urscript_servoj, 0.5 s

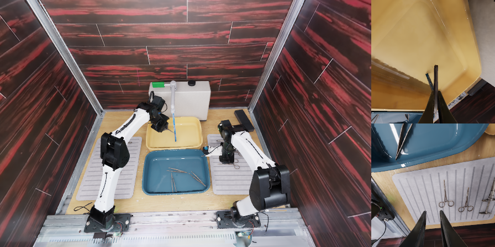R joints 9 86 69 -73 0 -69, 247 -263 131, -1 0 -100, 98 -21 -1, 24. L joints -26 134 128 -64 11 -78, 474 49 123, 22 -31 -93, 73 -57 37, 7. Camera -125 -57 894, 63 -1 -77, -3 -100 0
servoj([0.1579, 1.4985, 1.1969, -1.2768, 0.0053, -1.1981]) # right
rq_move(192) # right
servoj([-0.4477, 2.3462, 2.2416, -1.1139, 0.1877, -1.3593]) # left
rq_move(236) # left

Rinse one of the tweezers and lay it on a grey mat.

rq_move(191) # right
servoj([-0.4320, 2.3892, 2.3115, -1.1094, 0.1875, -1.4319]) # left
rq_move(255) # left
